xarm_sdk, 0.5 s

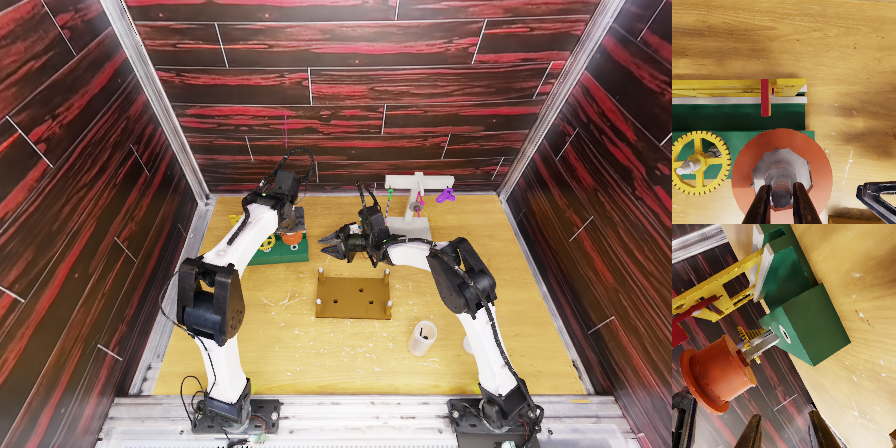R 439 105 91, 17 92 -36, -45 -26 -86, 30. L 459 203 169, 50 2 -87, 7 -100 1, 12. Camera -124 62 885, 63 0 -77, 0 -100 -1
right.set_servo_cartesian([439.4, 105.4, 90.5, -112.9, 21.5, -19.1])
right.set_gripper_position(271)
left.set_servo_cartesian([459.4, 203.3, 169.2, 179.1, -30.1, 4.5])
left.set_gripper_position(106)

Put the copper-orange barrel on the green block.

left.set_servo_cartesian([460.4, 202.7, 155.9, 179.6, -28.6, 4.3])
left.set_gripper_position(0)
